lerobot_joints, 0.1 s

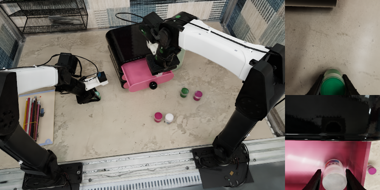R joints 36 97 88 -68 5 20, 302 -110 160, 22 6 -97, 26 -97 0, 43. L joints -14 98 52 -29 25 58, 304 155 22, 11 -48 -87, -97 -25 1, 32. Camera -123 0 714, 51 -6 -86, -12 -99 0
{"right_j1.pos": 35.5, "right_j2.pos": 96.6, "right_j3.pos": 88.0, "right_j4.pos": -68.1, "right_j5.pos": 5.0, "right_j6.pos": 19.8, "right_grip.pos": 47, "left_j1.pos": -13.7, "left_j2.pos": 97.7, "left_j3.pos": 52.3, "left_j4.pos": -28.8, "left_j5.pos": 25.2, "left_j6.pos": 58.3, "left_grip.pos": 35}

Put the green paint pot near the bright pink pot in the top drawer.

{"right_j1.pos": 35.6, "right_j2.pos": 97.4, "right_j3.pos": 95.6, "right_j4.pos": -74.6, "right_j5.pos": 5.0, "right_j6.pos": 19.8, "right_grip.pos": 46, "left_j1.pos": -13.3, "left_j2.pos": 96.3, "left_j3.pos": 53.5, "left_j4.pos": -31.9, "left_j5.pos": 25.4, "left_j6.pos": 58.7, "left_grip.pos": 0}
